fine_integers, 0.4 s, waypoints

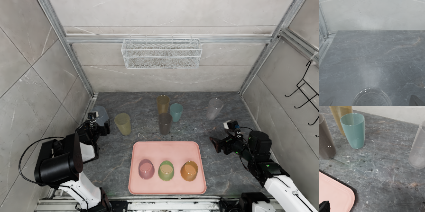R 289 -231 173, 79 41 -46, 45 -89 -2, 92. L 420 399 102, 96 -3 -29, -2 -100 2, 74. Camera -46 64 800, 64 0 -77, 0 -100 0
28879,-23139,17265,-24211,-5575,-14676,9240,42015,39860,10234,25025,-126,18564,7406

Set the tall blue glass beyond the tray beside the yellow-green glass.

28986,-23680,17257,-24287,-5343,-15040,9240,40572,39921,7460,25961,-129,17490,3246
